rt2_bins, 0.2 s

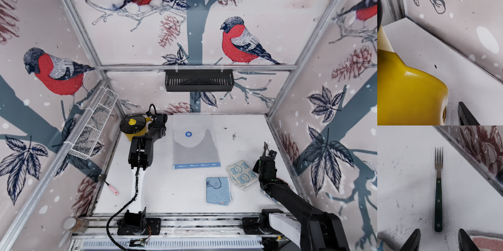R 290 -369 80, 70 -41 -59, -50 -86 1, 42. L 628 319 49, 71 47 -52, 62 -77 15, 41. Camera -98 64 897, 64 0 -77, -1 -100 0

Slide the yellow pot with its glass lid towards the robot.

0 128 128 128 128 128 128 138 128 128 128 128 128 128 139
